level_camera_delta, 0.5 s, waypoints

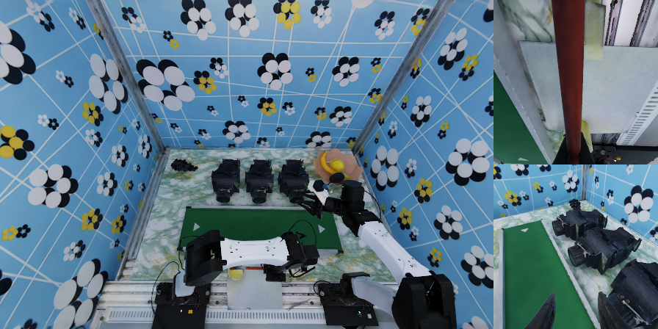R 217 714 403, -83 34 45, 48 -1 88, 42. L 80 829 173, -20 98 4, -2 3 -100, 8. Camera 923, 0 78 62, 100 0 0

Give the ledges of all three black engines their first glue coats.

R495499496500497501499 L501426565504496429492
